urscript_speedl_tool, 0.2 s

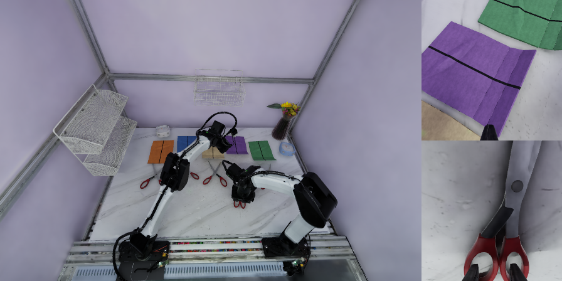R 182 841 356, 0 100 1, 99 0 -16, 25. L 136 784 655, 60 73 33, 49 -1 -87, 0. Camera 867, 3 74 67, 100 -4 0

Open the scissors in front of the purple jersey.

speedl(in_tool([-0.003, 0.003, 0.005, -0.02, -0.01, 0.00]), a=5) # right
rq_move(187) # right
speedl(in_tool([0.003, -0.001, 0.000, 0.00, 0.01, 0.00]), a=5) # left
rq_move(255) # left
